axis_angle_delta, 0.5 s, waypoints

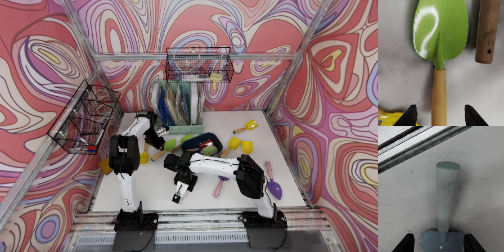R 143 71 68, -13 4 -99, 42 91 -1, 49. L 381 231 73, -5 -20 -98, -60 -78 19, 49. Camera -127 55 880, 64 -1 -77, -2 -100 0

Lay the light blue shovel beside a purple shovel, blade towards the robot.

right position: -0.4 0.9 -5.3; rotation: 0.09 -0.04 -1.00 1.4; gripper: 4.9
left position: -1.2 0.2 -5.1; rotation: 0.60 0.76 -0.24 8.4; gripper: 4.9
